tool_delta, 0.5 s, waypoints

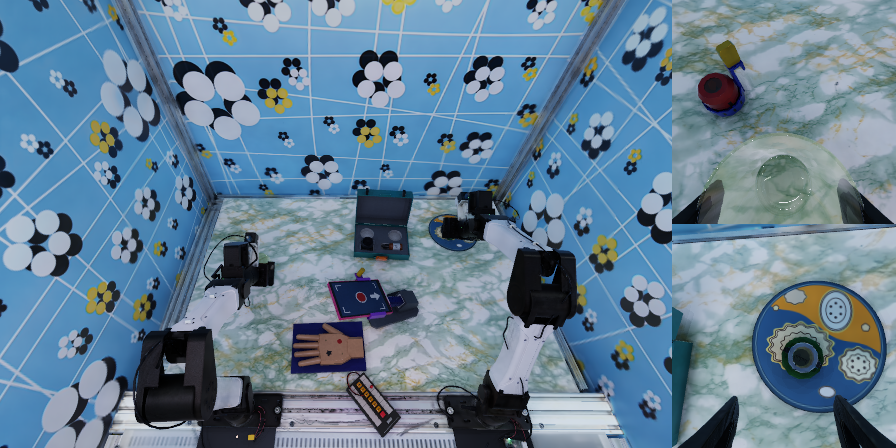R 395 795 630, -3 81 58, 100 6 -3, 69. L -237 789 481, 4 72 69, 100 0 -6, 80. Camera 883, 0 77 64, 100 0 0

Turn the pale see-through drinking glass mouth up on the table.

R497514518496497494499 L486497510501496499493
